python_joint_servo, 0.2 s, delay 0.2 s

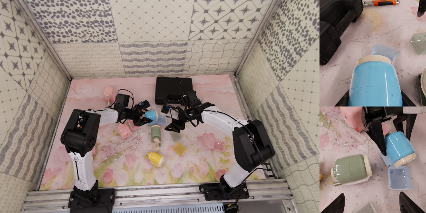R joints 24 96 62 -27 -35 -46, 315 -58 117, 12 69 -72, 98 -19 -2, 72. L joints -19 118 66 -1 46 43, 390 42 56, 16 -82 -54, -98 -20 2, 57. Camera -100 9 906, 55 -3 -84, -5 -100 0
right.servo_j([0.418, 1.683, 1.087, -0.468, -0.618, -0.801])
right.gripper.move(0.072)
left.servo_j([-0.337, 2.054, 1.145, -0.020, 0.799, 0.755])
left.gripper.move(0.057)

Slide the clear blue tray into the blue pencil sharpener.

left.servo_j([-0.336, 1.990, 1.190, -0.107, 0.798, 0.756])
left.gripper.move(0.038)
